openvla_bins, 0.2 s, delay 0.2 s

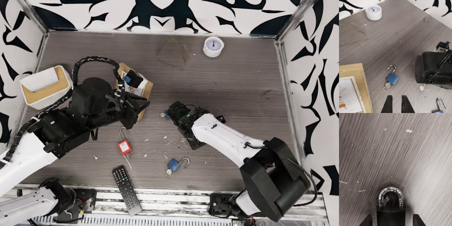R 108 93 770, 22 24 94, 42 85 -32, 47. L -75 -31 581, 65 -25 72, 66 66 -37, 13. Camera 777, 1 -34 -94

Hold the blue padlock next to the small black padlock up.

113 146 120 127 122 111 163 128 128 128 128 128 128 31
